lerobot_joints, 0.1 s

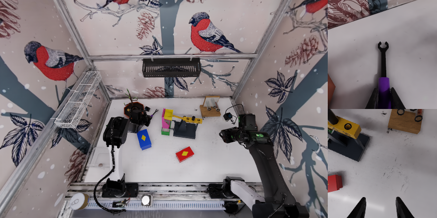R joints -4 58 60 -59 -10 -17, 256 -294 215, 55 14 -82, 26 -97 1, 40. L joints -7 127 64 30 23 14, 519 172 16, 71 -47 -51, -56 -83 0, 15. Camera -121 34 899, 64 2 -77, 1 -100 -2
{"right_j1.pos": -4.4, "right_j2.pos": 58.1, "right_j3.pos": 60.1, "right_j4.pos": -59.4, "right_j5.pos": -10.2, "right_j6.pos": -16.6, "right_grip.pos": 44, "left_j1.pos": -7.3, "left_j2.pos": 127.5, "left_j3.pos": 63.6, "left_j4.pos": 30.3, "left_j5.pos": 22.8, "left_j6.pos": 14.0, "left_grip.pos": 17}

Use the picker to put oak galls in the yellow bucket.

{"right_j1.pos": -4.4, "right_j2.pos": 58.1, "right_j3.pos": 60.1, "right_j4.pos": -59.4, "right_j5.pos": -10.2, "right_j6.pos": -16.6, "right_grip.pos": 44, "left_j1.pos": -7.3, "left_j2.pos": 127.5, "left_j3.pos": 63.6, "left_j4.pos": 30.3, "left_j5.pos": 22.8, "left_j6.pos": 14.0, "left_grip.pos": 38}
